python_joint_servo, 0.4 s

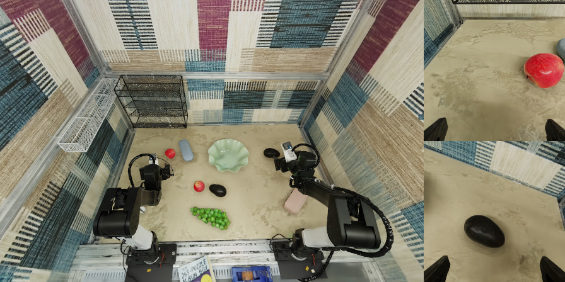R joints -6 81 33 23 -11 -21, 406 -320 124, 90 8 -44, 21 -95 25, 88. L joints -1 90 23 41 -13 0, 384 342 72, 87 23 -43, 21 -97 -10, 93. Camera -113 59 882, 63 -1 -77, -2 -100 0
right.servo_j([-0.113, 1.419, 0.573, 0.404, -0.190, -0.368])
right.gripper.move(0.088)
left.servo_j([-0.010, 1.563, 0.398, 0.723, -0.234, 0.002])
left.gripper.move(0.093)

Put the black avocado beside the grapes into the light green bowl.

right.servo_j([-0.157, 1.592, 0.934, -0.147, -0.334, -0.744])
